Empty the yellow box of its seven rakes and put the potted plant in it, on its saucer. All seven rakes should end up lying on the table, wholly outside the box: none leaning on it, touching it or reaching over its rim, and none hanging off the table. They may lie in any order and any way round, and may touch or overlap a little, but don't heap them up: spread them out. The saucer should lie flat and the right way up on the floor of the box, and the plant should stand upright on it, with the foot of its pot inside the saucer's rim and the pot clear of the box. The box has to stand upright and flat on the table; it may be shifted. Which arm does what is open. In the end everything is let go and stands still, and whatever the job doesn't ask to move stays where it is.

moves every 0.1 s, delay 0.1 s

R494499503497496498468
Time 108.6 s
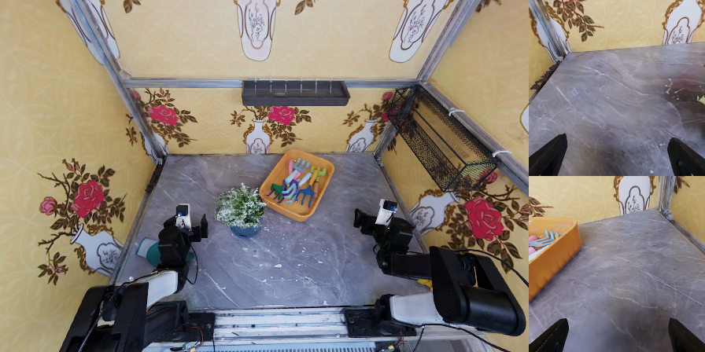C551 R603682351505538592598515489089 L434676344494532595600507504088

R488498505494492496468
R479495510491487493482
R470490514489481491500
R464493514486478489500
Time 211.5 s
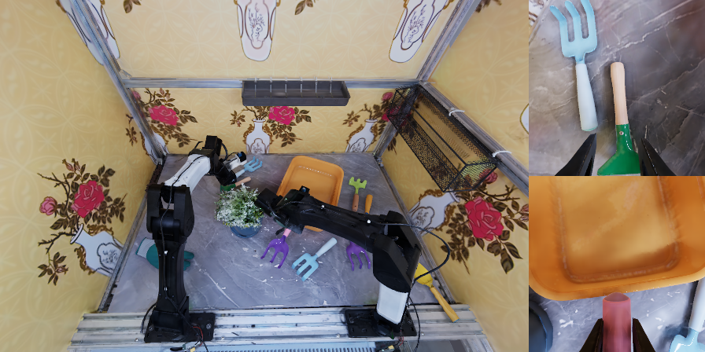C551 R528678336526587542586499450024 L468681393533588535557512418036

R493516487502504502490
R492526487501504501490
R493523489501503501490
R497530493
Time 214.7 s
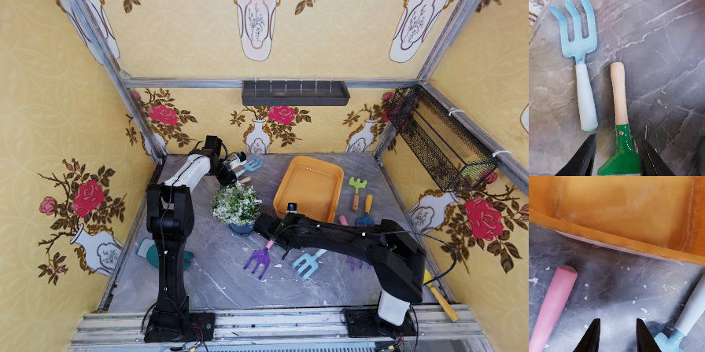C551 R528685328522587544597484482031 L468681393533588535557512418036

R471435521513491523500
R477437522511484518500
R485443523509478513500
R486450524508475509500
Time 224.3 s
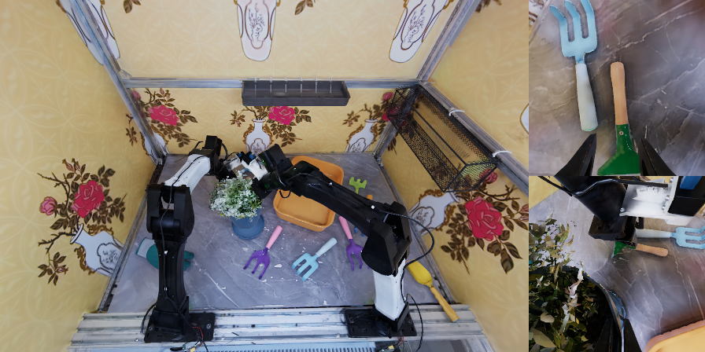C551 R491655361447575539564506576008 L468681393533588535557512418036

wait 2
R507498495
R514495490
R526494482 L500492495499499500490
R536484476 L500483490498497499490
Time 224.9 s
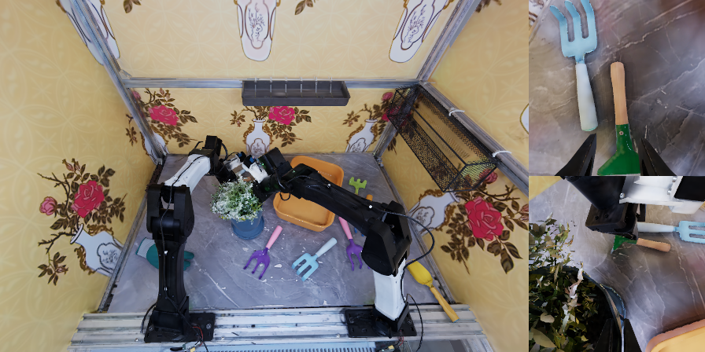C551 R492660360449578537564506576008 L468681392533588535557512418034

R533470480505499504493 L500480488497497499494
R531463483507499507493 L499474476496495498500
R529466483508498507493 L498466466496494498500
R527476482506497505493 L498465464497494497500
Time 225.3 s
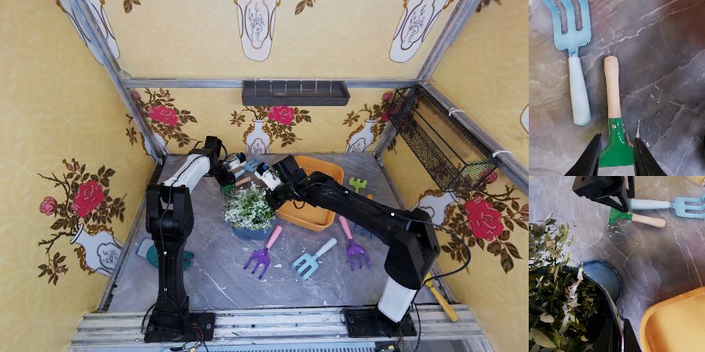C551 R504660353450578537566507575008 L467681388532589531558507419027

R530482480504497503493 L498473461497493497500
R531484480504497502493 L499487459496492497500
R529484481504497502492 L500498460495493497500
R531483479504497502493 L502504465496493497500
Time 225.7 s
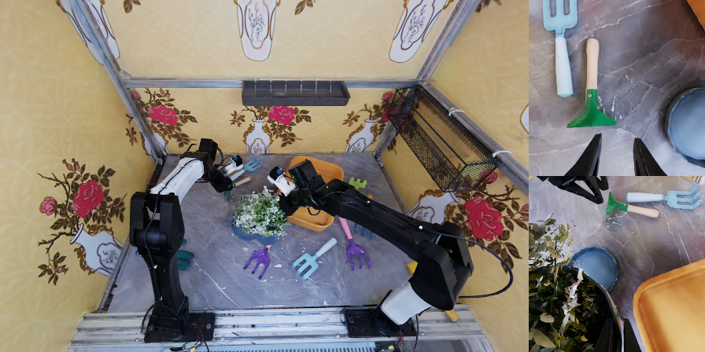C551 R514659347449577538566507575008 L466676375532591528563502423027

R532482479504497503493 L503506468498492496500
R531485479503497502493 L503506472499493496500
R533485478503496502493 L505505480500494497500
R535486477502496501493 L508504488501495497500
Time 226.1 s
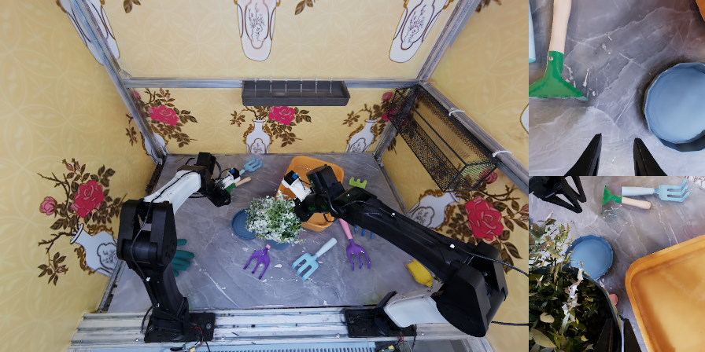C551 R524656342448575540567506574008 L464682363531592523569494428027

R532490477501496500492 L509503493502496497500
R534490475500496499492 L508498496502497497500
R535490474499495499493 L506492501503498498500
R532493475499495499492 L506488503504499498500
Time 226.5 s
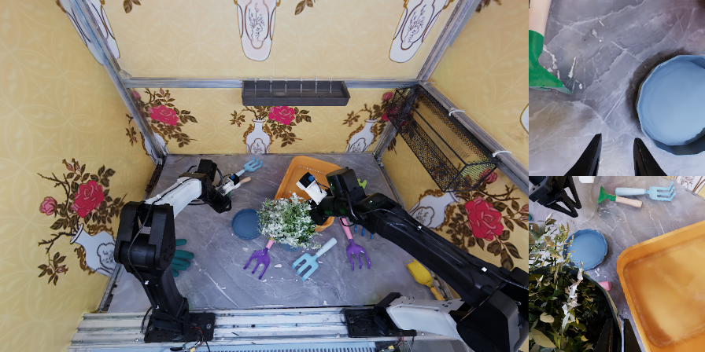C551 R536653338447573543567505574008 L465686360532592522572492431027

R535492474498495499493 L505488502504499499500
R535492473498495499493 L505488501503500499500
R531494474497494499493 L505489500503500499500
R532494474497494499492 L504491500
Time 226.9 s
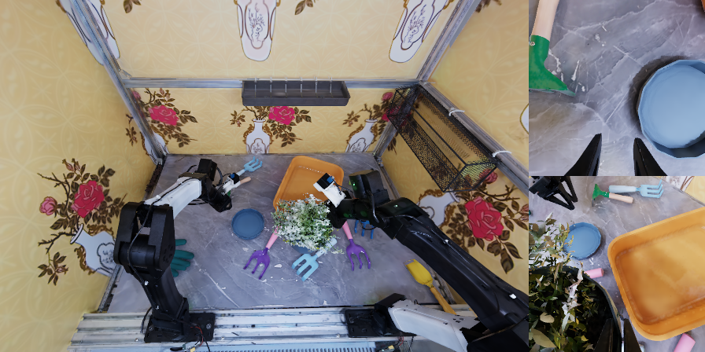C551 R547649335448573545568503573008 L465684360532592524572493431027

R529496473496493499492 L503495499
R528497473495493499492
R518497475496493500492 L500502499
R512497476496493501493 L500502499
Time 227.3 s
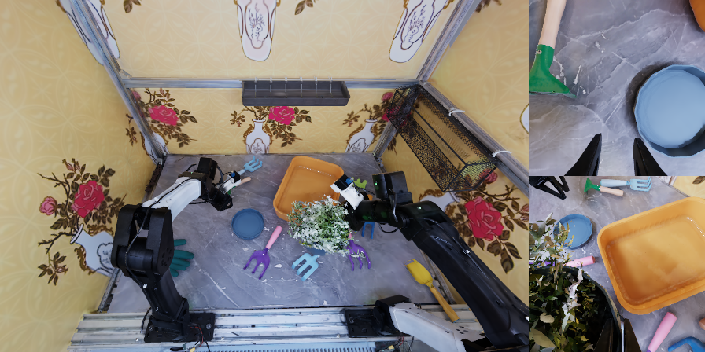C551 R558648332450574546569502572008 L466682360533591526572494431026

R509495477497493501492
R509495478497493502492
R508495480497494502493
R505495481497494502493
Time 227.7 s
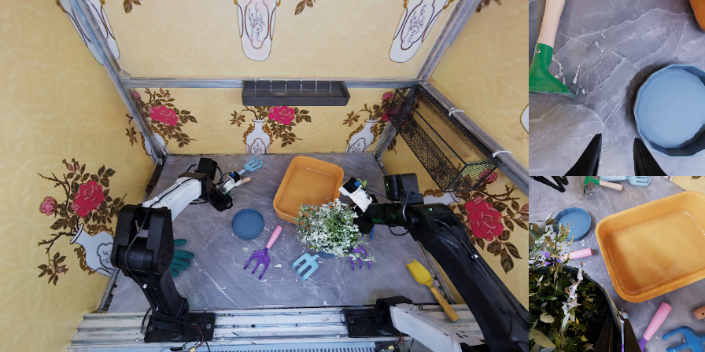C551 R563648330450574545568502573008 L466682360533591526572494431026

R503494481497494502493
R502493481497494502493
R503493481497495502493
R501492482497495503492
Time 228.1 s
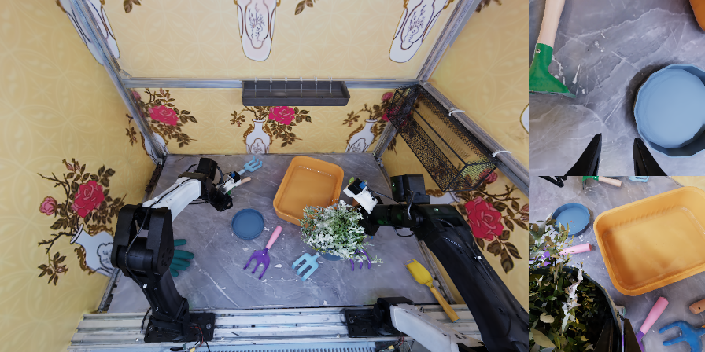C551 R566648329450575544568502574008 L466682360533591526572494431026

R498491483497495503493
R495491484497495503492
R494491485497495503493
R494492485497495503493
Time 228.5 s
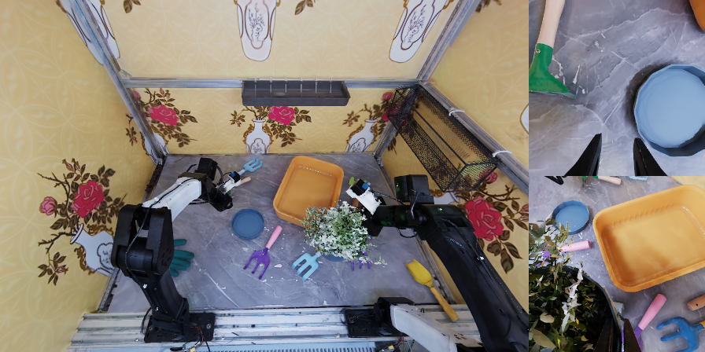C551 R568648328450575544567501574008 L466682360533591526572494431026

R494493485497495504493
R495495487497496503492
R496498489497498502493
R497501491497499501493
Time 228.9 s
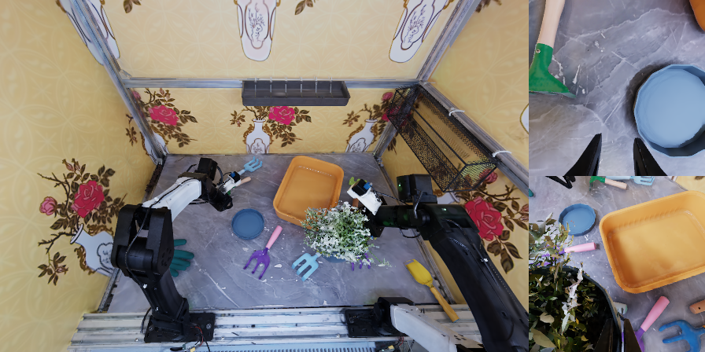C551 R566646326447574542564503576008 L466682360533591526572494431026

R499502495
R500502498
hold
hold
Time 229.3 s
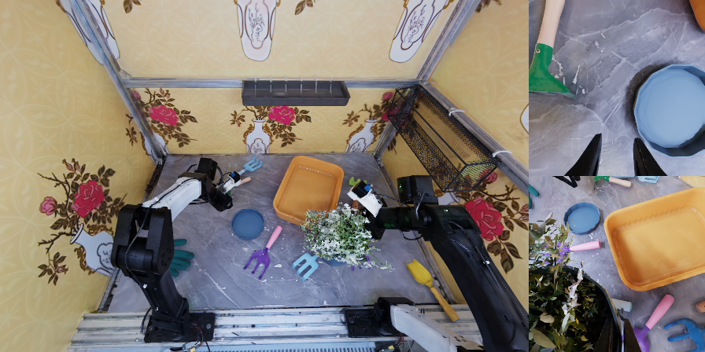C551 R566646325446574540564505577008 L466682360533591526572494431026

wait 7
L508507496
L516514492
L521524492
L521529497
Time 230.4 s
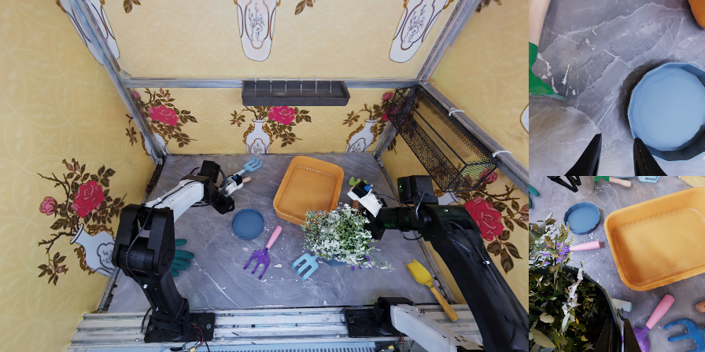C551 R566646325446574540564505577008 L470686357533591523571492430026

L514528506502497500500
L508529511502496501500
L504526512502496501500
L502521510502497502500
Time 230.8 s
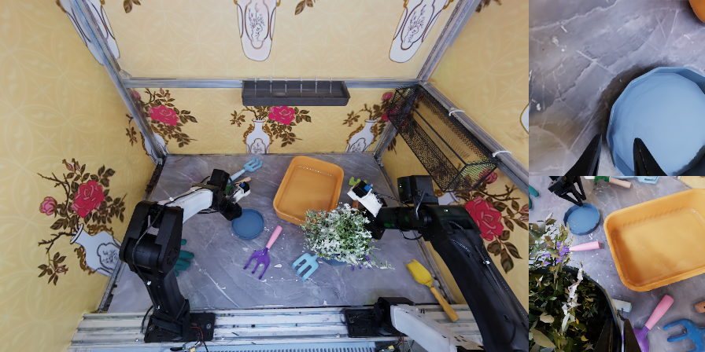C551 R566646325446574541564504577008 L475695356535591523570491429026

L500513508502497502500
L499508507501498502500
L497506505
L497506503
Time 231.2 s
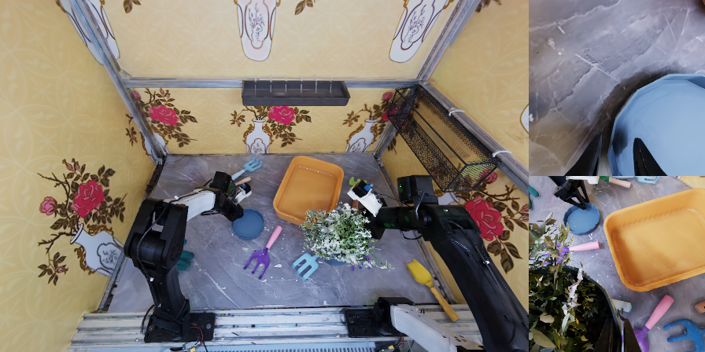C551 R566646325446574541564505577008 L476697358535590525571492430026

L497506503
L497505503
L497505503500498502474
L498502503500499501474
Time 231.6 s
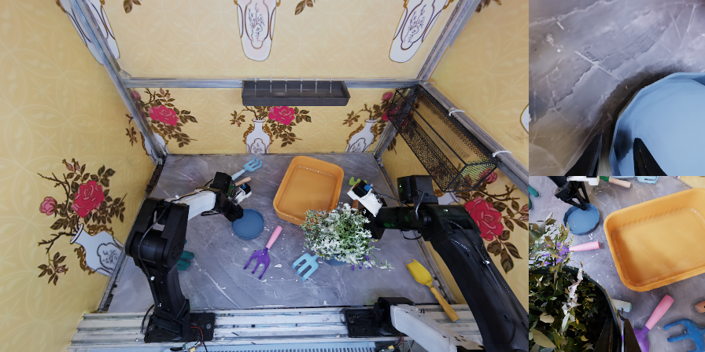C551 R566646325446574541564505576008 L476698358534591525571493430018

L499499503501499500490
L499499502
L499499502
L499499502
L499489502
L499479502
L500464501
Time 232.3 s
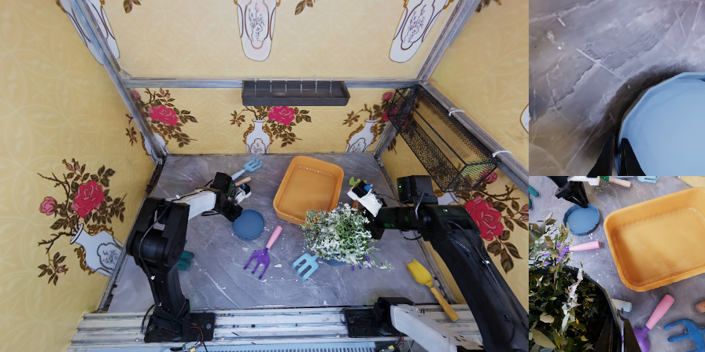C551 R566646325446574540564505576008 L475699358533591525572493431004

L500450499
L500439497
L500433494
L500451491
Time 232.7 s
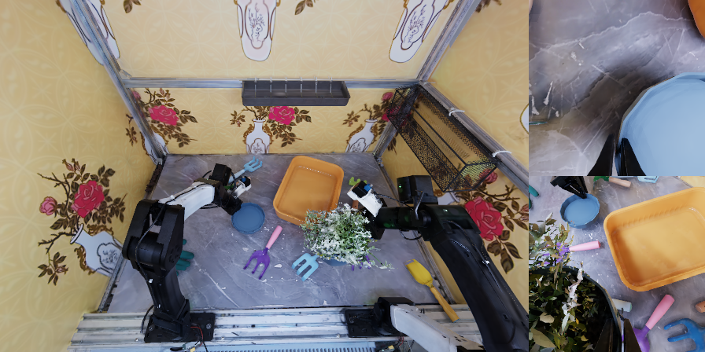C551 R566646325446574541564505576008 L476685361533590527572495431004

L498472487
L497489485496500500497
L498493488496500500496
L499491491
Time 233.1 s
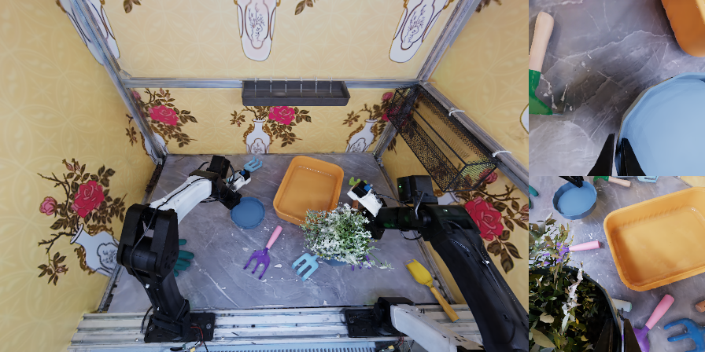C551 R566646325446574541564505576008 L476680360532591526572494431004

L500490493
L501490496
L501489498
L501491501
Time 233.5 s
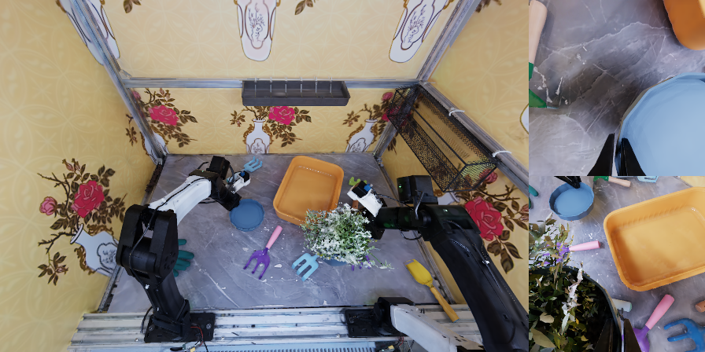C551 R566646325446574541564505576008 L475679358532592524572493431004

L502494501
L502498501
hold
hold
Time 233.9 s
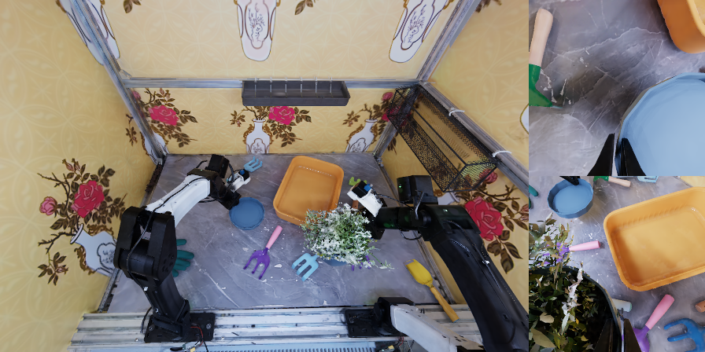C551 R566646325446574541564505576008 L475677358532591525572494431004

L509492503500497499497
L516483507500493499497
L528480511500489500496
L535484511500487501496
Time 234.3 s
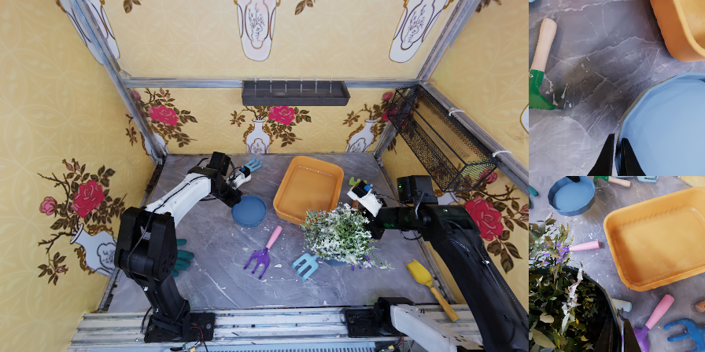C551 R566646325446574541564505576008 L480671361534590529575493434004

L535494510497485502496
L534507509495483503496
L533515510494481504496
L534517510494480504496
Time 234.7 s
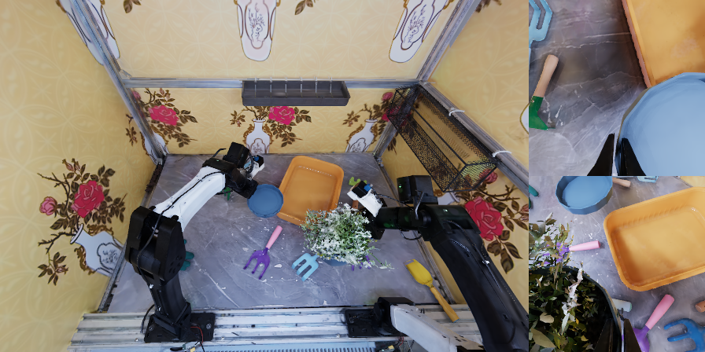C551 R566646325446574541564505576008 L494665363532589533581492442004

L535518511495480504496
L535519512496480504496
L534521511497480504496
L534527511497480504496
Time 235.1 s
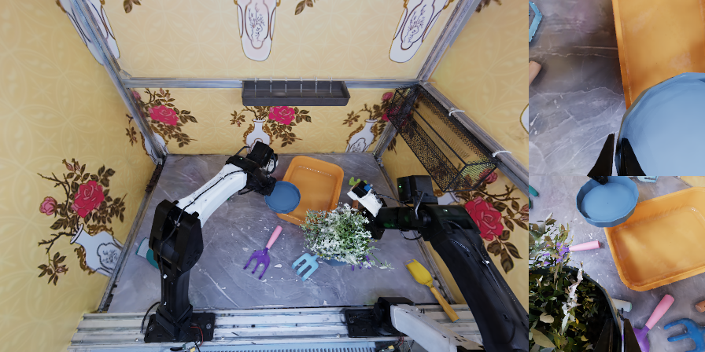C551 R566646325446574541564505576008 L507665366528589535588490453004

L533530512497480504496
L532532514498480505496
L529538516498479505496
L526542516498479505496
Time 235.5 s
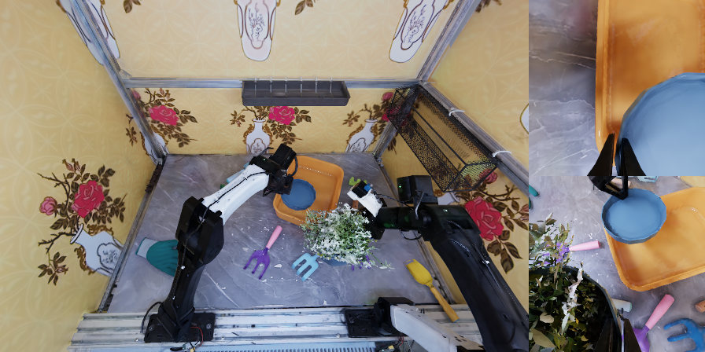C551 R566646325446574541564505576008 L523669369523589539594489469004

L523545515498480506496
L514553512498481506497
L507558509498482506497
L498551506498486507496
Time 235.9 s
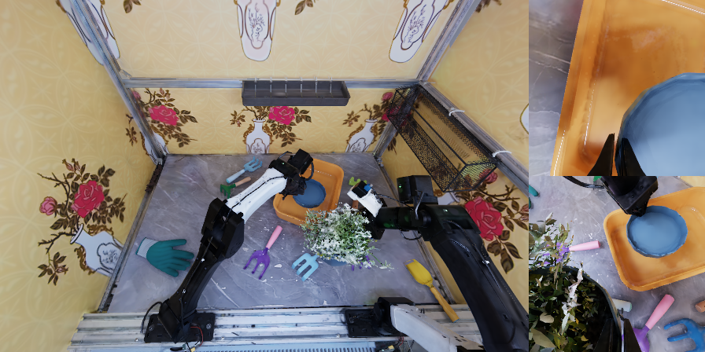C551 R566646325446574541564505576008 L532679372517590539598489485004

L496548507500490506497
L496546508502494505496
L497543507503496504497
L497543506502497504497
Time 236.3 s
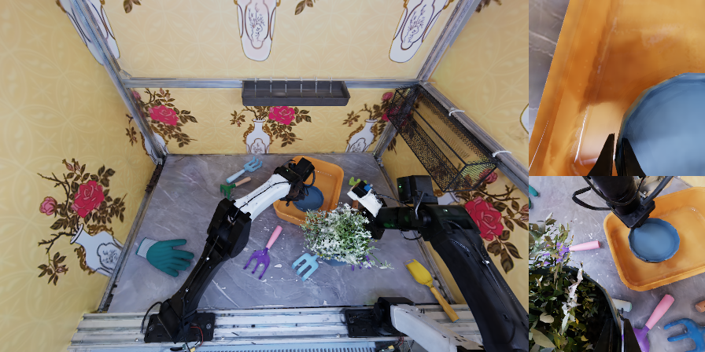C551 R566646325446574541564505576008 L531688372512591539599490491004

L498532506502498504497
L498526506503498504496
L496525504502498505497
L495526502501498505497
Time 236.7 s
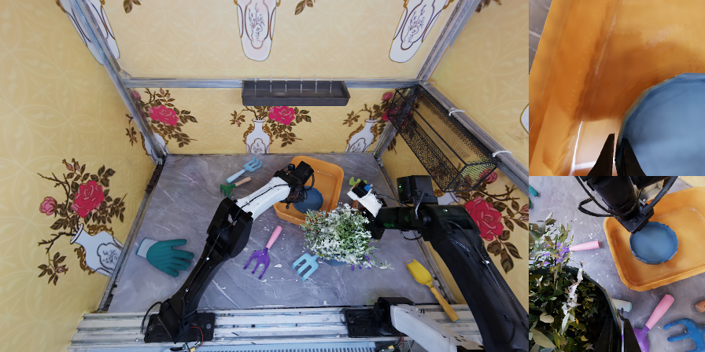C551 R566646325446574541564505576008 L532691373514591540599489492004

L494525501500499506497
L494525501500499506497
L495523501500499505521
L496518500500499504521
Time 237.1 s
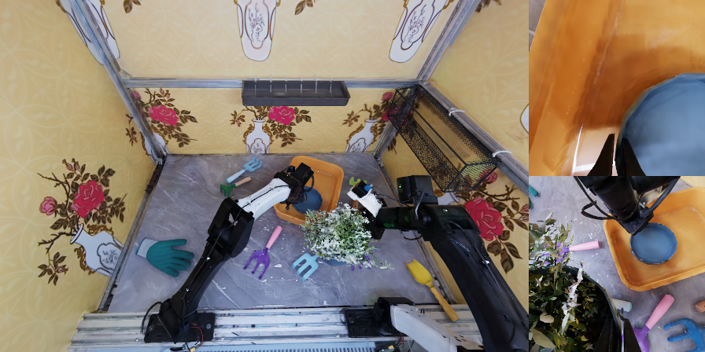C551 R566646325446574541564505576008 L531694374511591541599491493006

L497509500500500503516
hold
L500485499
L500473497
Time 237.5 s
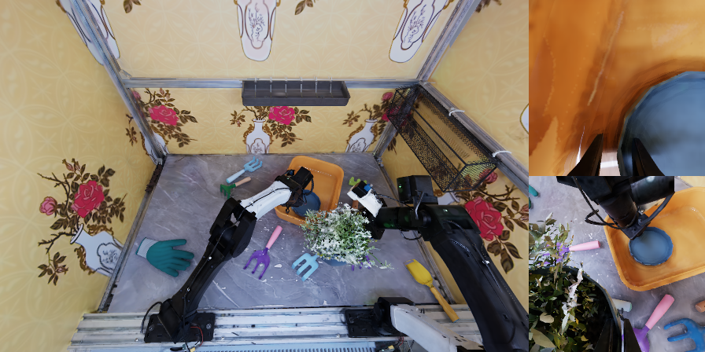C551 R566646325446574541564505576008 L530698374508591541600494493024

L500458496
L500447496
L498450496
L493455493
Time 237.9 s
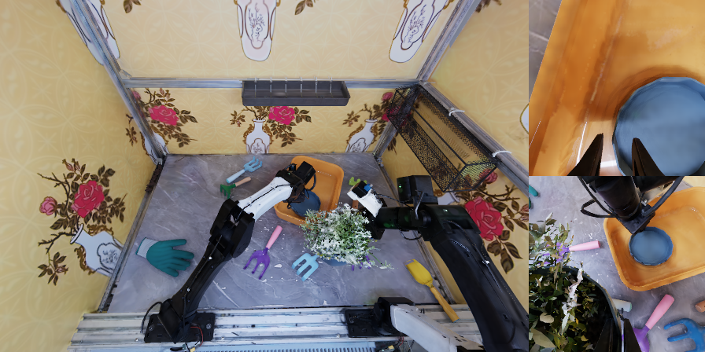C551 R566646325446574541564505576008 L532688374509590542600493493024

L489462489497500501500
L478467481497500502500
L469466476
L465465475
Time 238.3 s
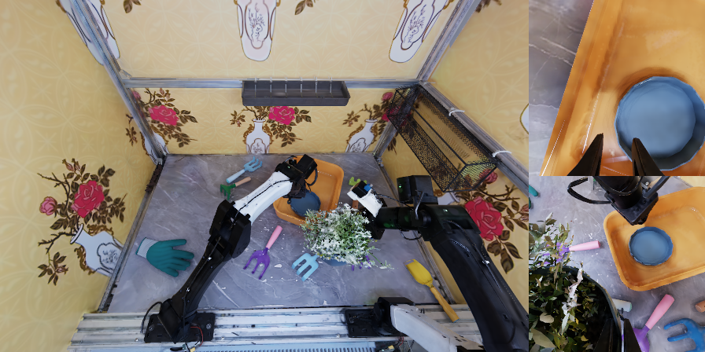C551 R566646325446574541564505576008 L529682371507592540600496493024

R499500509 L468459481504500495500
R497501519 L468462485507501493500
R496501527 L463471485506501494500
R496496525 L473475492505501494500
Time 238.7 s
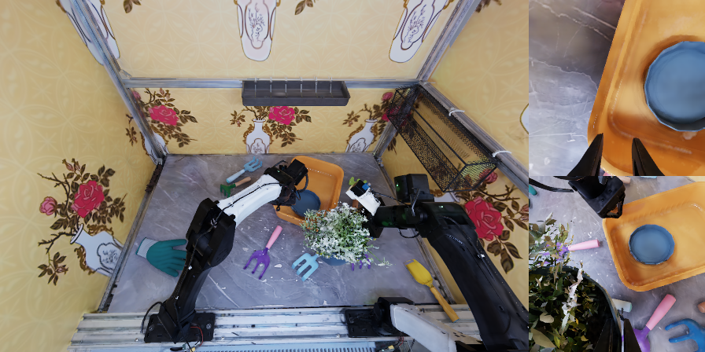C551 R566650328447576537565508576008 L515678360504593537600498494024

R494488530505500500493 L476482494505501494500
R493484534506500501492 L474489490504502494500
R491484540505499501493 L467496484503502495500
R493487534505500500493 L474490489503502495500
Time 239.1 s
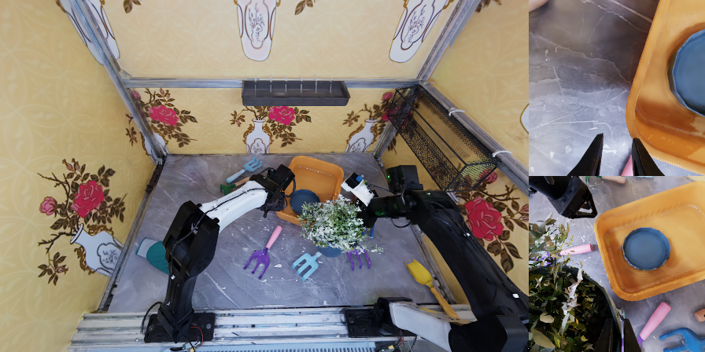C551 R565649337447576537565508576008 L505681355503593537600499494024

R492487535504500500493 L477486491505502494500
R491487538504500500493 L477486489505502494500
R490486541504499500493 L472490484503502495500
R489490545505500500493 L481486492503502495500
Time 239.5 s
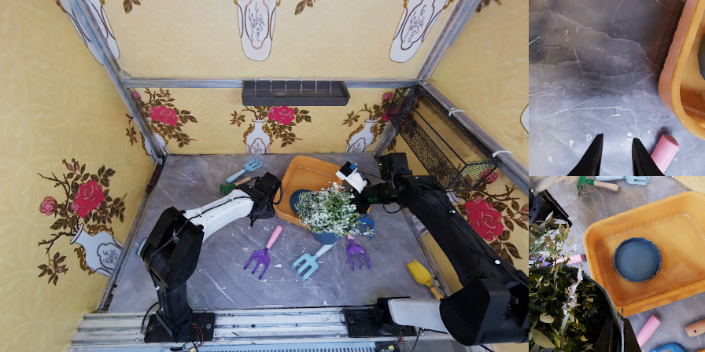C551 R563649346447576537565508576008 L497682350504592538600498494024

R489492545505500500493 L493484500503502495500
R489492542504500501493 L502484503503502495500
R488494544504500501493 L502486501502502495500
R488497544505500500493 L501486500502502496500
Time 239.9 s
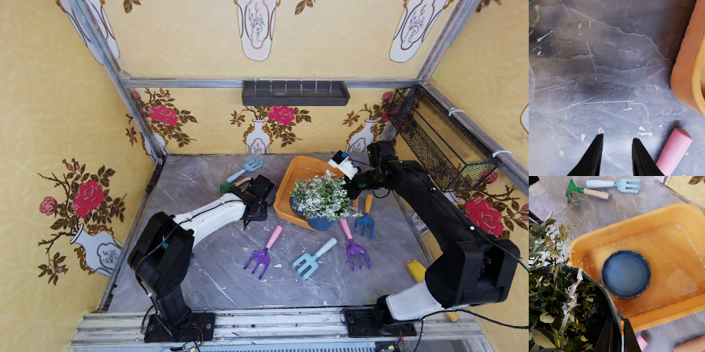C551 R561651359447576537565508576008 L493682349505592539600497494024

R488497541505500500493 L501487500502502496500
R488502540505500500493 L500488500502501496500
R489503537505500500493 L499492500
R489502534505500501493 L499497500
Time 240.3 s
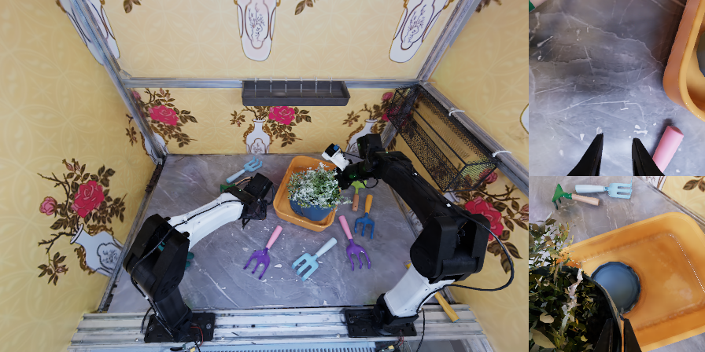C551 R559655371447576537565508576008 L494679349508591541600494493024

R490499529505499501493
R491497524505499501493 L500502499
R492496519505499501493 L500502499
R492496516505499501493
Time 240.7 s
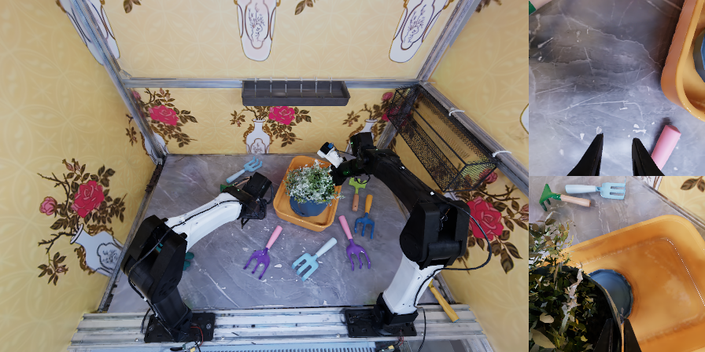C551 R557660378447576537565509576008 L494678349509591541599493493024

R492496514505499500492
R492495514505499500493
R492494514505499501493
R493494514505500501493
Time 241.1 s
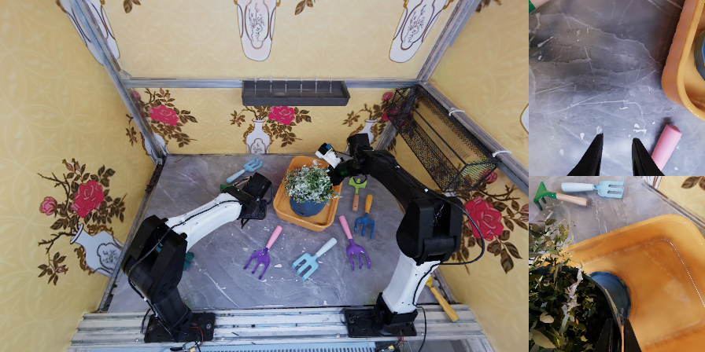C551 R557663380447577537565509576008 L494678349509591541599493493024

R494494514505500501492
R494492512505500501492
R494491510505499500493
R494489508505499500493
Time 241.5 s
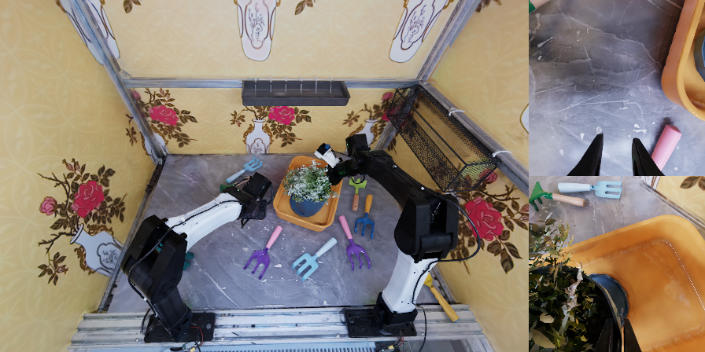C551 R556664382447576537565508576008 L494678349509591541599493493024

R494488507504499500493
R494488507504499500492
R495488507504499500492
R496490505503499501492
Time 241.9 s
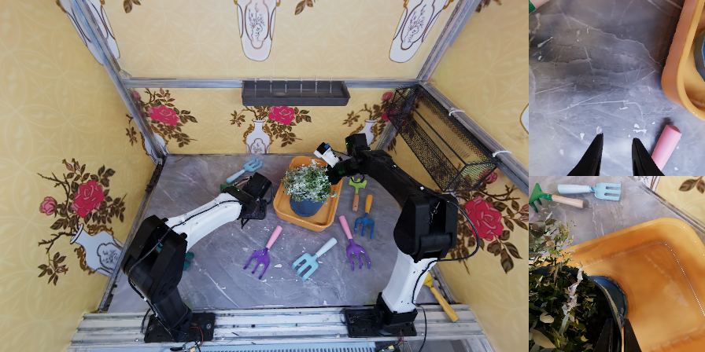C551 R556663383447575539565507576008 L494678349509591541599493493024

R497495503
R499498501
hold
hold
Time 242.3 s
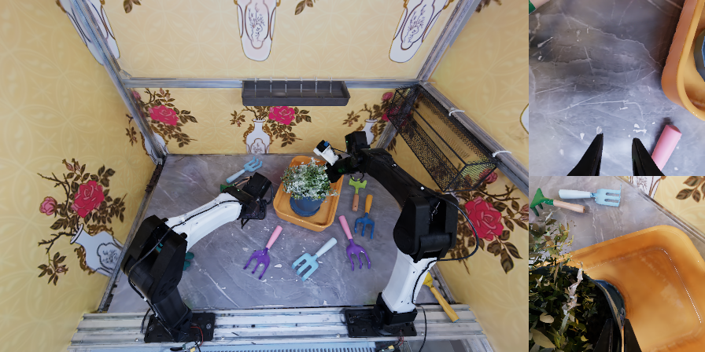C551 R555662384447575539564506576008 L494678349509591541599493493024

R499505503
R499511505
R499518505
R499522503
R499524500
R500526497
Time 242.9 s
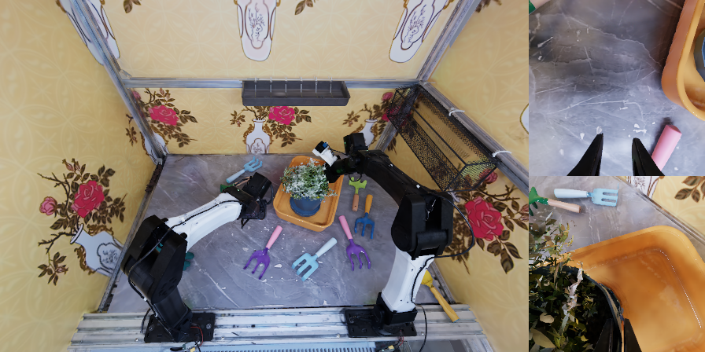C551 R555665386447574540564505576008 L494678349509591541599493493024

R500521497
R500515497
R500509497
R500507496
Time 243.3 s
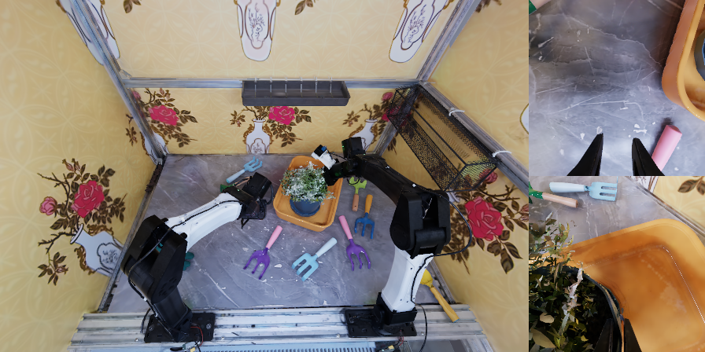C551 R555669386447574540564505576008 L494678349509591541600493493024

R500508494
R500508494
R500507494498500500522
R500505495499500500522
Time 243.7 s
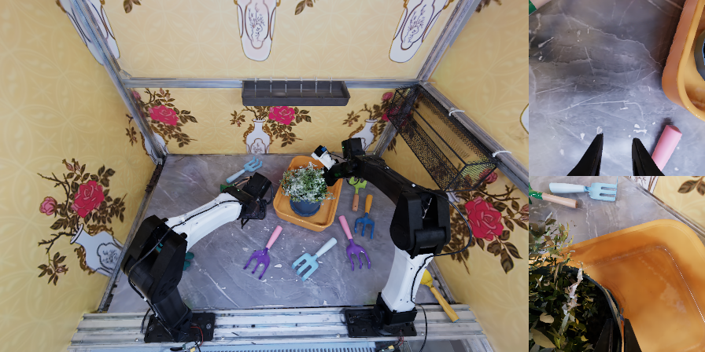C551 R555670386446573541564505576012 L494678349509591541600493493024

R501505495499500499518
R503505495499501497500
R508491494499501497500
R512480491500501497500
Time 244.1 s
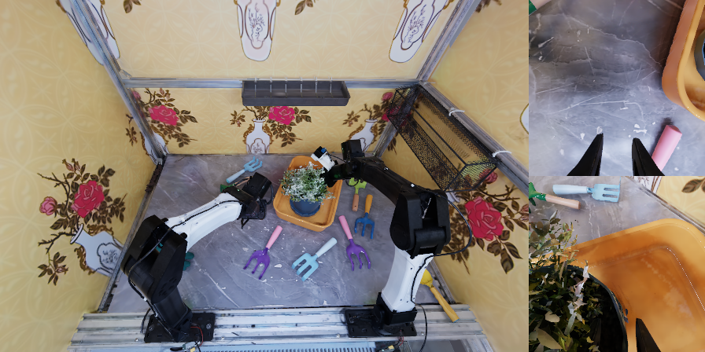C551 R554671386444573540564507577030 L494678349509591541600493493024

R518466486
R524455484
R532454487
R538458492
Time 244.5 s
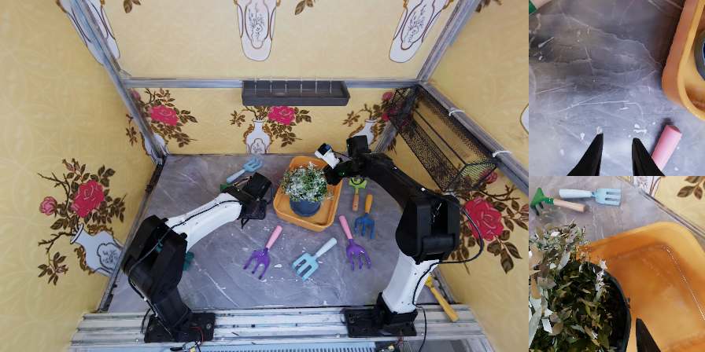C551 R557662382445573541565506576030 L494678349509591541600493493024

R536474495498499498500
R529488495497498498500
R520498495496497498500
R516503496496497498500
